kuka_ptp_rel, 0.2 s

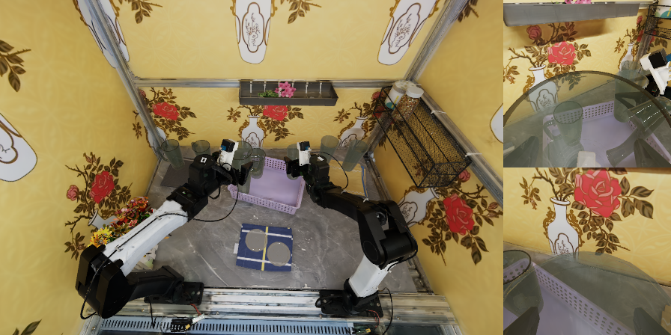R joints 19 102 59 29 0 0, 501 -127 202, 91 34 -24, 35 -94 1, 80. L joints -30 72 58 3 3 1, 371 88 323, 83 -52 -21, -53 -85 0, 80. Camera -120 16 883, 63 4 -78, 6 -100 -1

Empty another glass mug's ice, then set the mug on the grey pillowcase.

R: PTP_REL {A1 0.08, A2 6.13, A3 -1.00, A4 6.84, A5 0.05, A6 -0.13}
R: GRIP(79.2)
L: PTP_REL {A1 9.09, A2 -8.30, A3 -6.08, A4 -3.87, A5 7.15, A6 1.77}
L: GRIP(67.3)
